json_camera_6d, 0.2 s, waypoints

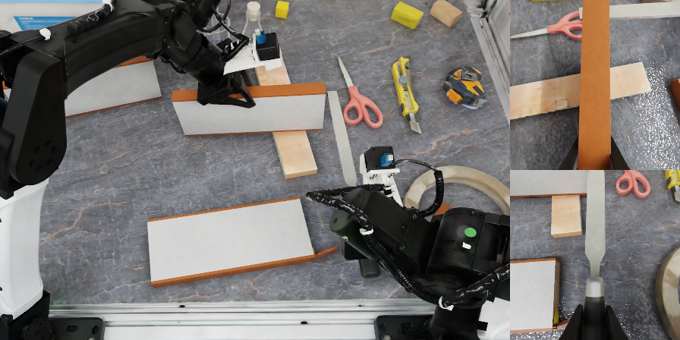R 158 68 690, -12 -20 97, 99 -5 11, 20. L -12 -126 786, 61 39 69, 0 87 -49, 22. Camera 727, 2 -50 -87
{"right": {"position": [0.158, 0.068, 0.690], "rotation": [-0.028, -0.978, -0.205, 0.992, -0.052, 0.112], "gripper": 0.020}, "left": {"position": [-0.012, -0.126, 0.786], "rotation": [0.789, -0.298, -0.536, -0.002, 0.873, -0.488], "gripper": 0.022}}

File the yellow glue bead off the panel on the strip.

{"right": {"position": [0.185, 0.122, 0.747], "rotation": [0.054, -0.987, -0.151, 0.998, 0.057, -0.015], "gripper": 0.000}, "left": {"position": [-0.024, -0.105, 0.804], "rotation": [0.832, -0.311, -0.460, 0.010, 0.837, -0.547], "gripper": 0.000}}
